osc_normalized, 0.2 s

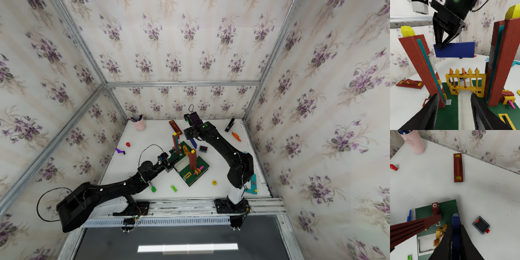R 392 -40 238, 53 35 -77, 47 -88 -7, 9. L 253 49 186, 69 -72 -9, -72 -67 -15, 49. Camera -128 -71 883, 65 -1 -76, -2 -100 0

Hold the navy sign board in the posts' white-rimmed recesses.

[-0.063, 0.045, 0.043, -0.021, -0.024, 0.054, 1.00, 0.000, 0.000, 0.000, 0.000, 0.000, 0.000, -0.19]
